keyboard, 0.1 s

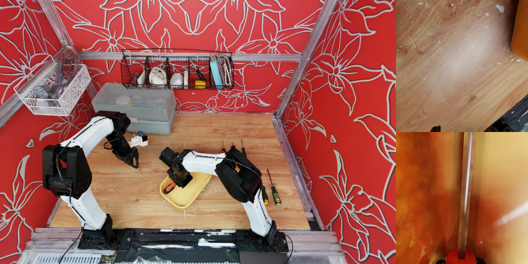R -86 831 412, -17 97 15, 73 23 -64, 22. L -277 715 432, 27 94 -22, 76 -34 -56, 35. Camera 850, 1 75 66, 100 -1 0

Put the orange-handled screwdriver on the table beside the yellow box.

R> d1 r6 s2 x22 L> x1
